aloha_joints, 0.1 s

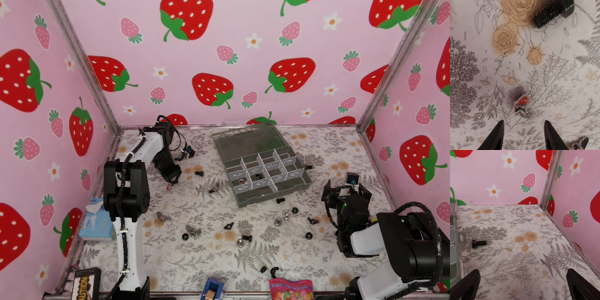R joints 1 91 12 66 17 -3, 359 -353 115, 93 -29 -22, -27 -96 12, 96. L joints -4 131 108 -67 1 48, 440 269 55, 1 -3 -100, -79 -62 1, 45. Camera -124 46 900, 64 1 -77, 0 -100 -2
[-0.076, 2.278, 1.882, -1.169, 0.022, 0.836, 0.47, 0.010, 1.595, 0.208, 1.156, 0.295, -0.059, 1.00]

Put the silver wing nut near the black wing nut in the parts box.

[-0.068, 2.270, 1.871, -1.175, 0.004, 0.854, 0.48, 0.010, 1.595, 0.208, 1.156, 0.295, -0.059, 1.00]
